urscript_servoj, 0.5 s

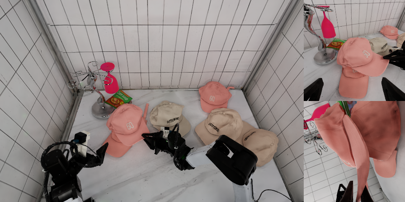R joints 46 117 48 58 -14 106, 329 97 115, 49 85 -18, -36 0 -93, 10. L joints 29 31 24 -15 50 16, 249 292 225, 88 -39 -25, -40 -91 1, 91. Camera -96 61 903, 64 0 -77, -1 -100 0
servoj([0.8013, 2.0345, 0.8460, 1.0057, -0.2383, 1.8538]) # right
rq_move(226) # right
servoj([0.5056, 0.5451, 0.4210, -0.2579, 0.8695, 0.2814]) # left
rq_move(3) # left

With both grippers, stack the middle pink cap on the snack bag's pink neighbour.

servoj([0.8096, 2.1833, 0.8174, 1.2470, -0.2021, 1.7807]) # right
rq_move(255) # right
rq_move(4) # left
